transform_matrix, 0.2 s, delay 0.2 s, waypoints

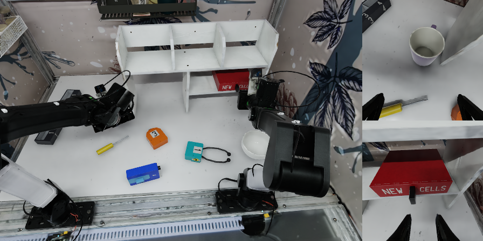R 364 -369 160, 91 -3 -42, -4 -100 -2, 33. L 314 150 126, 66 16 -73, 34 -94 10, 99. Camera -227 -69 712, 65 -5 -76, -8 -100 -1
right matrix: 0.420 -0.039 0.907 0.364 -0.031 -0.999 -0.029 -0.369 0.907 -0.016 -0.421 0.160; gripper: 0.033
left matrix: 0.667 0.337 0.664 0.314 0.311 -0.936 0.162 0.150 0.677 0.098 -0.730 0.126; gripper: 0.099

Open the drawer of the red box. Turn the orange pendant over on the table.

right matrix: 0.387 0.000 0.922 0.367 0.000 -1.000 0.000 -0.364 0.922 0.000 -0.387 0.165; gripper: 0.032
left matrix: 0.717 0.447 0.534 0.298 0.379 -0.894 0.240 0.071 0.585 0.030 -0.810 0.086
